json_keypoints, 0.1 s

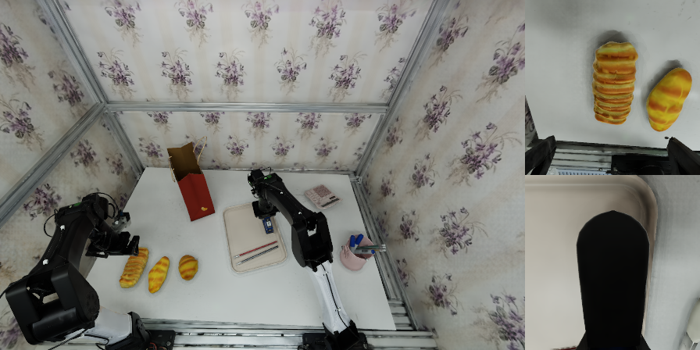R 432 -84 65, 13 -2 -99, 25 -97 5, 24. L 233 407 129, -2 0 -100, 4 -100 0, 94. Camera -87 -67 873, 68 0 -73, 1 -100 1
{"right": {"points": [416.9, -82.7, 183.8, 426.6, -63.3, 63.8, 437.8, -105.7, 65.8]}, "left": {"points": [235.3, 407.6, 248.9, 235.8, 350.2, 129.0, 231.0, 464.2, 128.7]}}

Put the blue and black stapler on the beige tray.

{"right": {"points": [418.5, -83.9, 193.4, 433.4, -68.7, 74.1, 441.8, -100.8, 75.7]}, "left": {"points": [235.4, 407.6, 248.6, 235.9, 349.7, 128.8, 231.0, 464.5, 128.4]}}
